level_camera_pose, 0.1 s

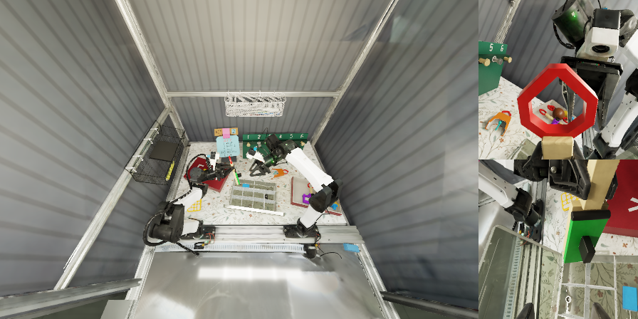R 56 608 384, -79 56 -25, -2 39 92, 40. L -50 605 416, 96 -16 24, 14 -49 -86, 18. Camera 897, -1 79 61, 100 2 0
R514652346421556475498539592040 L488651354596484524514451414018

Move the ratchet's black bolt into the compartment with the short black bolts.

R526654345424564489507525596040 L490654365590484542527445421000
